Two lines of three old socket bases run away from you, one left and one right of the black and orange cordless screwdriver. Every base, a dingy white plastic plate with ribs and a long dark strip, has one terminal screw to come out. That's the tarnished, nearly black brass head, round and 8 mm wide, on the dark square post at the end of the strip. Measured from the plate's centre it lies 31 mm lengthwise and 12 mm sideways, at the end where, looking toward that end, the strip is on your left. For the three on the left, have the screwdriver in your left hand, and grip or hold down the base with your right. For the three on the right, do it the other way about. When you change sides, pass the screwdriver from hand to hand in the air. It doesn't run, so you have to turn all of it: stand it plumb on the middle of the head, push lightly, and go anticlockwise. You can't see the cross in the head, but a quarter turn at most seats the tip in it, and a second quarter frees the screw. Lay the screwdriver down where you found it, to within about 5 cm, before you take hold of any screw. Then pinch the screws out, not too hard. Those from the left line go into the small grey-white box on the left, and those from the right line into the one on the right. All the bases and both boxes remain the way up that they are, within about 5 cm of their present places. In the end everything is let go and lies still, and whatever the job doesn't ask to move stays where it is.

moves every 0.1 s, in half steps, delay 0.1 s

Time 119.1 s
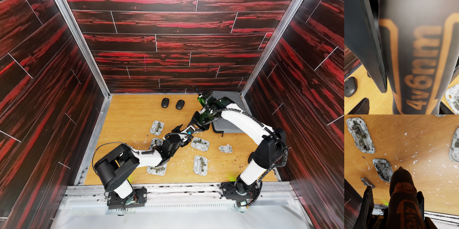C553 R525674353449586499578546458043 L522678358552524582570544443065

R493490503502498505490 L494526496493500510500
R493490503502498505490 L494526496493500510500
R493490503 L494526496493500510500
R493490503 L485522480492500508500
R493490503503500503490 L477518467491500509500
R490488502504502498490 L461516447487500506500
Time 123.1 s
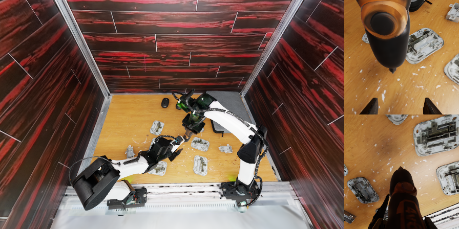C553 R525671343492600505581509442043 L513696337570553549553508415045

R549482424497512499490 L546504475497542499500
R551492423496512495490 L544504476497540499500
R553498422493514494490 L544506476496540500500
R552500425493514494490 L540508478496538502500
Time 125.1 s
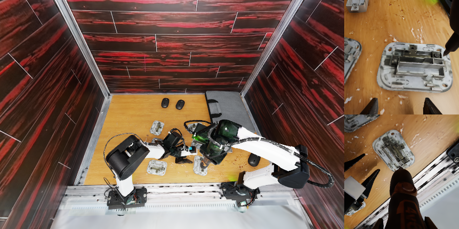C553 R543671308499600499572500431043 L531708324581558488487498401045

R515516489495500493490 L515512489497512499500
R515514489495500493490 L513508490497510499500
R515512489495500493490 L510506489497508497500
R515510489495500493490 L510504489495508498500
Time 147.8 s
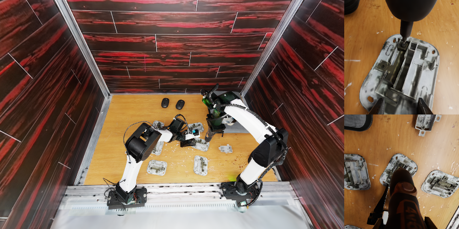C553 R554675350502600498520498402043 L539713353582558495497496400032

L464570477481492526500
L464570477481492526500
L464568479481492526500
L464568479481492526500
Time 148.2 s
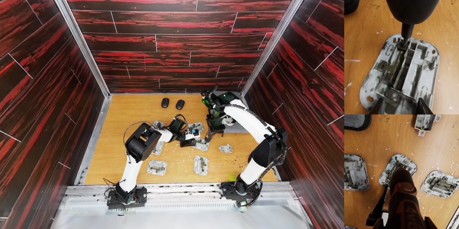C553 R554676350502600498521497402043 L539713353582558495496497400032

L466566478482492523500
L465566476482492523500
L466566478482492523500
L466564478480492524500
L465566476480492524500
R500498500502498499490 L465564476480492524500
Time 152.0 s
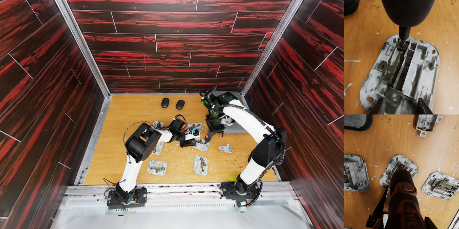C553 R554676351503600498525498403043 L539713353582557495496497400032

R501514497493366499490 L466564478480492524500
R501514497493346499490 L465564476480492524500
R501514497493336499490 L465564476481492526500
R500514496494330501490 L465566476480492524500
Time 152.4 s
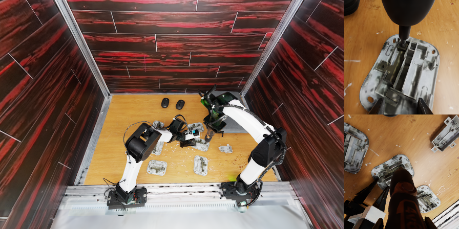C553 R555676350504600499579497439043 L539713353582557495496497400032

R500514496494328501490 L465566476480492524500
R500514496496326500490 L466564478481492526500
R500514496496326500490 L465564476480492524500
R500500500500500500490 L466564478480492524500
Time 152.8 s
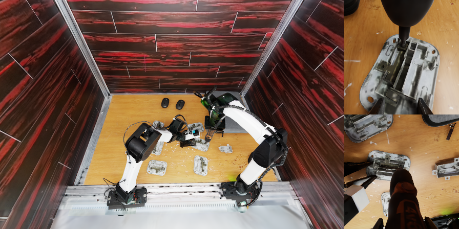C553 R556677350504600501599497489043 L539713353582557495496497400032

R500500500500500500490 L464566479481492526500
R500500500500522500490 L465566476481492526500
R500500500500508500490 L465564476480492524500
R500500500500506500490 L466564478481492526500
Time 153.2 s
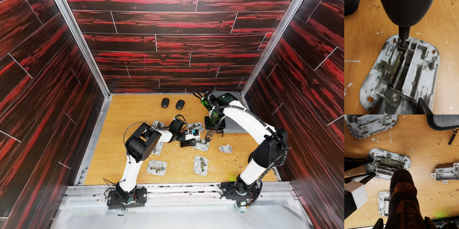C553 R556677350503600501600497492043 L539713353582557495496497400032

L464566479481492526500
R500502500 L464564479481492526500
R500504500 L464566479481492526500
R501506497497504499490 L466564478480492524500
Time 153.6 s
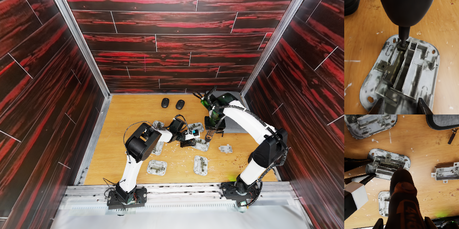C553 R556677350503600501600497491043 L539713353582557495496497400032

R501510497495502498490 L466564478480492524500
R501510497495468498490 L464566479478492525500
R501510497496434500490 L466564478478492525500
R501510497494406501490 L465564476480492524500
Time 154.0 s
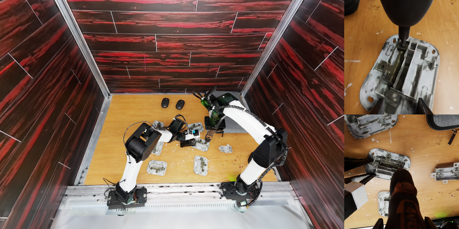C553 R556677350503600501600497500043 L539713353582557495496498400032

R501510497494390501490 L467564475480492524500
R500510496495382502490 L465564476480492524500
R500510496495378502490 L465564476481492526500
R502510495495408502490 L466564478478492525500
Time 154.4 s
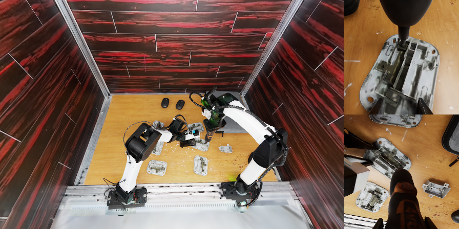C553 R556677351503600501587497549043 L539713353582557495496498400032

R500510496495442502490 L466564478478492525500
R499510494496468502490 L466564478481492526500
R499510494496482502490 L465564476480492524500
R501510493496488502490 L466564478478492525500
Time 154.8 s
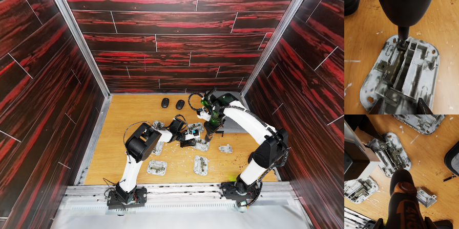C553 R557677351502600501574497567043 L539713353582557495496498400032

R502510495496492502490 L466566478479492527500
R501510493496494502490 L465564476480492524500
R501510493496496502490 L466564478480492524500
R501510493495460502490 L466566478478492525500
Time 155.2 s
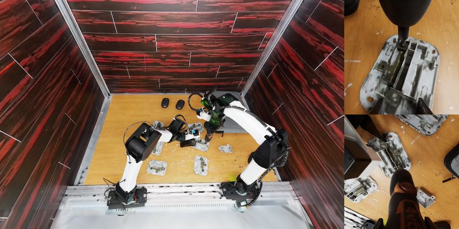C553 R557677351502600502573497569043 L539713353582557495496498400032

R501510493495426504490 L465564476480492524500
R501510493493396505490 L465564476480492524500
R501510493493382505490 L465566476478492525500
R502510495493374505490 L465564476478492525500
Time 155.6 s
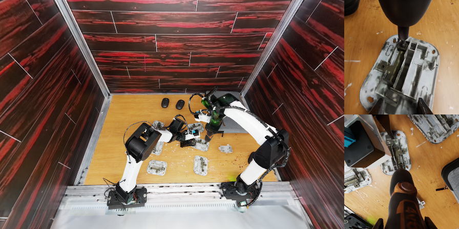C553 R557677352501600502542498591043 L539713353582557495496498400032

R501510493493370505490 L465564476479492527500
R501512493495404502490 L465564476478492525500
R501512493495438502490 L465566476478492525500
R501514493494466501490 L466564478480492524500
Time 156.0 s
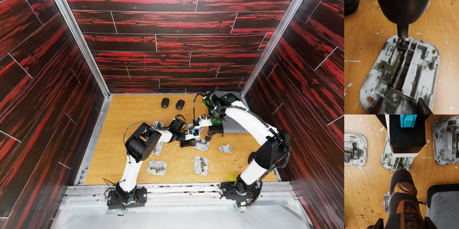C553 R557676353500600501495499600043 L539713353582557495496498400032

R501514493494480501490 L467564475480492524500
R501514493494488501490 L465564476479492527500
R501514493494490501490 L465564476478492525500
R501514493494492501490 L466564478480492524500
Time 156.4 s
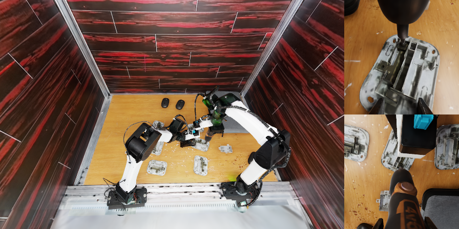C553 R557676353500600501489499599043 L539713353582557495496498400032

R501514493494494501490 L466564478478492525500
R501514493494462501490 L465564476479492527500
R501514493492428501490 L466564478478492525500
R501514493492402501490 L466564478480492524500
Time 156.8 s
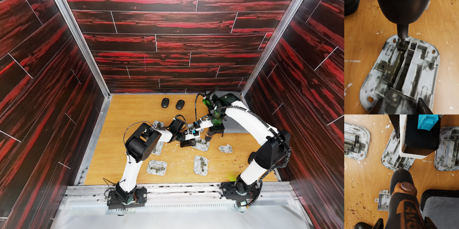C553 R557676353499600501478499598043 L539713353582557495496498400032

R501516493490388502490 L466564478480492524500
R499504498495420504490 L465564476479492527500
R498492501500456504490 L465564476478492525500
R498480505505484507490 L466564478478492525500
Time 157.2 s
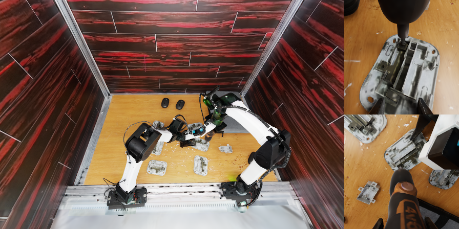C553 R556676353499600500442499581043 L539713353582557495496498400032

R495468509510500509490 L466564478478492525500
R496460506510502509490 L478544484484494518500
R496452506510502509490 L488524492490496511500
R497444503510502509490 L497504499495498504500
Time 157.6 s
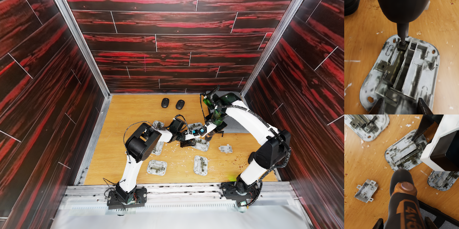C553 R556675353499600501441499581043 L539713353582557495496498400032

R497442503510502509490 L507484506500500496500
R498446501509502509490 L505468507
R499450498508502508490 L502452505
R497456508506508508490 L501444506499496498500
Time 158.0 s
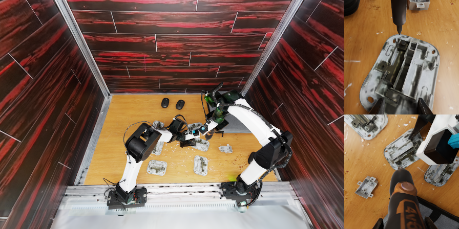C553 R556670353498600503441497581043 L539713353582557495496497400032

R495460519507516510490 L496436506499494498500
R494464540507530512490 L492424517501488497500
R492466552508540514490 L489412529507484495500
R491468559509546516490 L487414545508478494500
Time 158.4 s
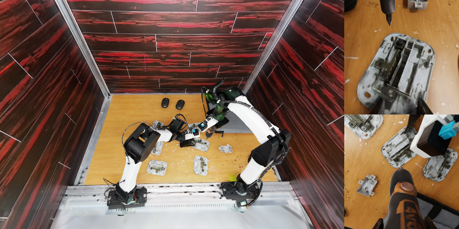C553 R557668358498600503450497587043 L537710352580559495499494400032

R489472559511550519490 L483424560508474494500
R489474559512550521490 L480442574507470495514
R487476560512550523490 L482450582507468495514
R483474566515552524490 L487448589510466493507
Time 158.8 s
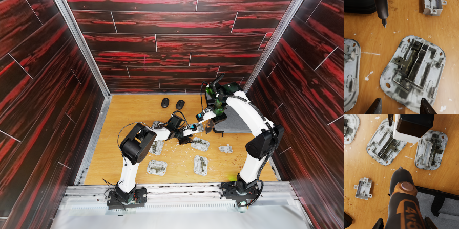C553 R558669366497600504473495596043 L533708358579561504511493401045

R481472572516552526490 L492448595512466493500
R479472572518552527490 L494456595511468491500
R480470574518552527490 L493468593511468491500
R480468564518544525490 L492488582510472493500
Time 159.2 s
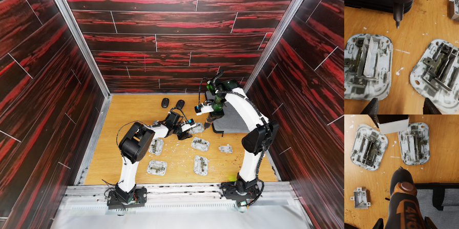C553 R558671374494600507498493600043 L531706369578560517525494403045

R480466553519534522490 L496496570510476493500
R480464539518524521490 L500490559510480493500
R482462528512554523490 L504482553514484492500
R482460523509578526490 L505476550514486492500
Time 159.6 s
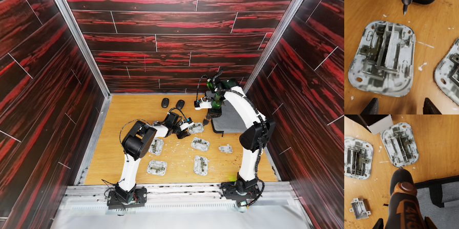C553 R558671378493599509516492598043 L529712373575562522533493406045

R484460522509580526490 L505474546514490492500
R483460521508598527490 L504472540512492493500
R484460522506616528490 L505466535511494491500
R486460522504636529490 L506462534511494491500
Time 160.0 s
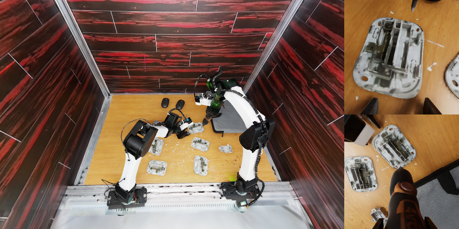C553 R557671378493599510558496581043 L529714375575562525536494407045

R488460523502644530490 L506462533511494491500
R488462518501648528490 L507462530512494493500
R488462516500650529490 L506466528510496493500
R488464516499652527490 L506472519508498494500
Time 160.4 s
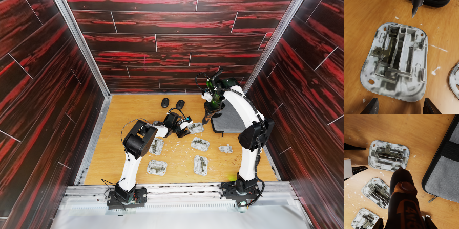C553 R557671378493599510597504524043 L530712377576559528537496407045

R487464515499652527490 L503480512505498498500
R489464514499652527490 L502490504
R490464511499652527490 L500494500
R490462511499652527490 L502494499
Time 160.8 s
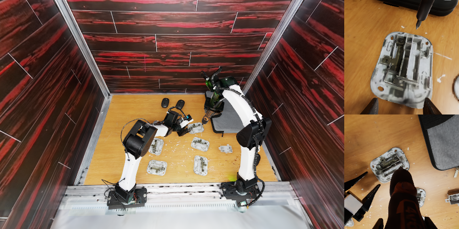C553 R555671378494600508587509452043 L530710379576558530538497408045

R488464512499652527490 L501494497
R488464512498652525490 L501494497
R490466511497652528490 L501494497
R488472512501610522490 L501494497
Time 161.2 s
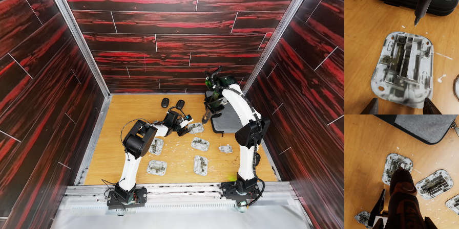C553 R554671380495600508533509406043 L530710379576558530538497408045

R487478510505568515490 L501494497
R485482511507534510490 L501494497
R486486513508516508490 L501496497
R484488514509506505490 L500494500
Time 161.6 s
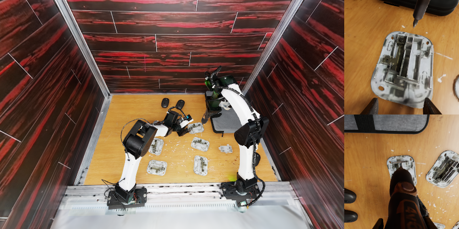C553 R554672380495600506505506400043 L530710379576558530538497408045

R486482513511502506490 L500494500
R486478513511500506490 L500494500
R489472514514500507490 L502496499
R490472513513500505490
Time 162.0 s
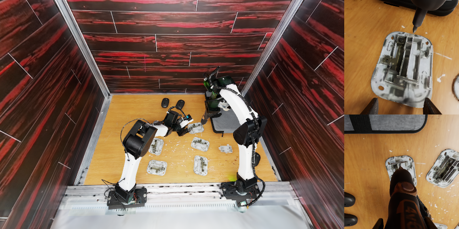C553 R553673380495600505504505400043 L530709379576558530538497408045

R490472513514500507490
R490470513514500507490
R491472510513500505490
R492474508511500506490
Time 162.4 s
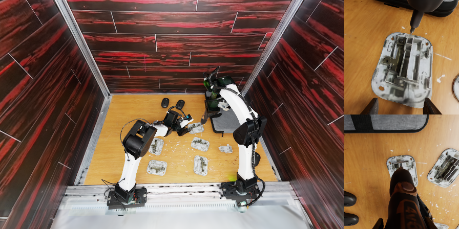C553 R552673381494600507504507400043 L530709379576558530538497408045

R495478504508500503490
R498482501506500504490
R500484500
R501490497
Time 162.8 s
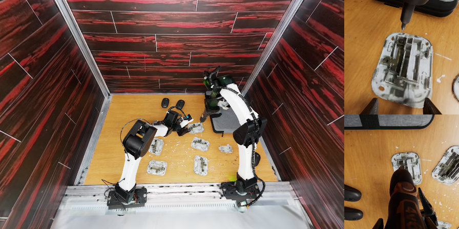C553 R552671382493599509504510401043 L530709379576558530538497408045

R502492495
R502494495
R502498495
R501504497
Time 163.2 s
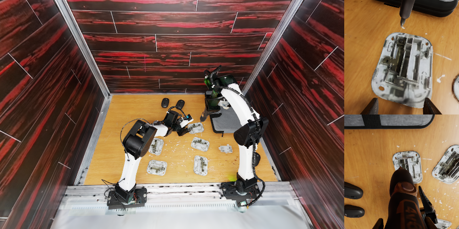C553 R552669382492599511504512401043 L530709379576558530538497408045

R501508497
R502508499
R502508499
R500504500
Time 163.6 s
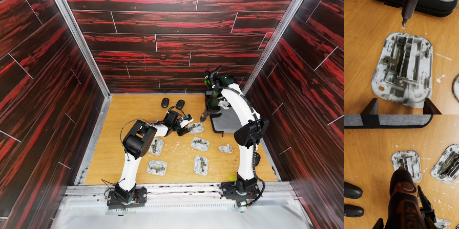C553 R552669381492599510504511401043 L530709379576558530538497408045

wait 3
R499506503 L511502504500506500500
R498510505501500497490 L521502508500510500500
R496512506 L529506511499514498500
R496512506 L529518507496518500500
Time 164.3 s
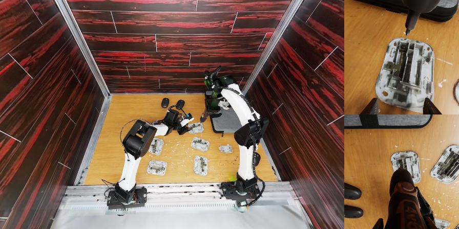C553 R552670381493599510504510401043 L532704382577555532537501407045

R496510506 L521542493491516504500
R496512506502498495490 L510560483487512506500
R495510504 L504562479487510506500
R495512504 L503558481489508505500
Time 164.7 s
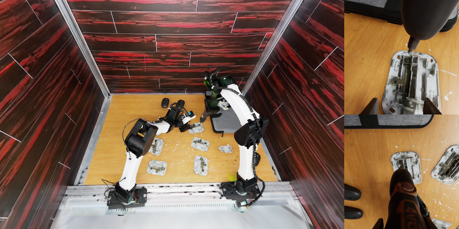C553 R551671382493599510504510401043 L534706384579555529534501406045

R497514503 L503550481488508503500
R498514505502498495490 L504544483490506502500
R498512505502498495490 L504540483490506502500
R496510506504498494490 L504540485490506502500
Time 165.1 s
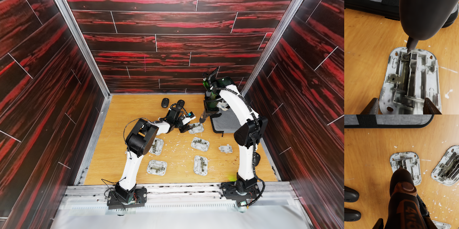C553 R551673382493599509505509401043 L534707383578555528533501406045

R497508503504498494490 L504540485490506502500
R499508503502498495490 L504540485490506502500
R499504503 L502534486493506503500
L502518490496504502500
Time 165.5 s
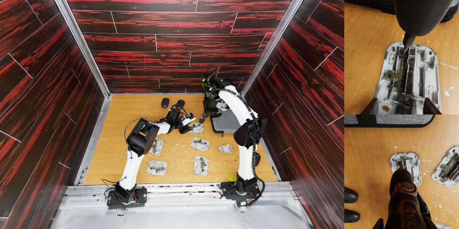C553 R550675382494599509505509401043 L534712382578557525532498405045

L502502495
L503498497
hold
hold
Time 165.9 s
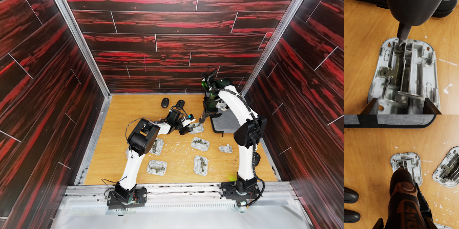C553 R550675382495599510506510401043 L534712381579557524531497405045

hold
hold
hold
hold
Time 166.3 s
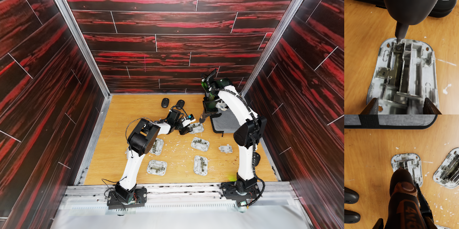C553 R551675382495599510506511401043 L534712381579557524531497405045

hold
L495508498497500503500
R498502501499500498490 L491520495493498505500
R497504499 L486534489489498509500
R497504499 L482546484485496511500
R497504499499498498490 L480548485486496513500
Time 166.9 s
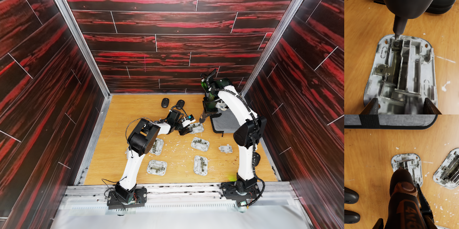C553 R550675382496599511507511401043 L534713380578558523530496405045

R498504501 L478558479482496514500
R500506500 L474564476481494517500
R501506502 L472570475479494518500
R501506502 L470574472478494519500
R500506500 L467578471476494519500
R500506500 L466584467475494522500
R498506501 L465588465473492523500
R498506501 L462590464473492523500
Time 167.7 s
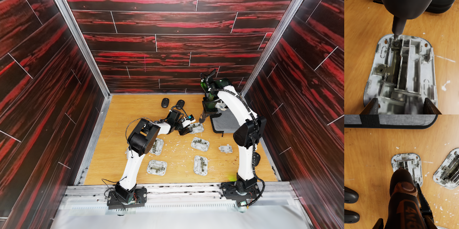C553 R550675382496599511507511401043 L534713380578559522530497405045

R500506500 L463588466473492523500
R500506500 L463588466473492523500
R500506500 L463588466473492523500
R500506500 L463588466473492523500
R500506500 L463588466473492523500
R500504500 L465586465472494521500
L465586465472494521500
L465586465472494521500
L465586465472494521500
L467586464474494520500
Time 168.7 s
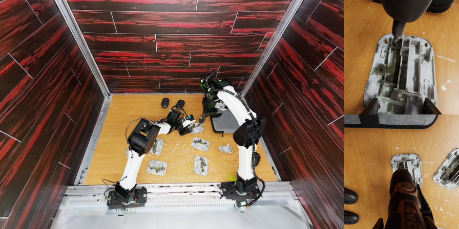C553 R550675382497599510507510401043 L534713380578559522530497405045

L465586465474494520500
R500502500 L465586465472494521500
L465586465474492520500
R500504500 L465586465474492520500
R500504500499500498490 L465586465474494520500
R498504501 L465586465474494520500
R498504501 L465586465474494520500
R498504501 L465586465474494520500
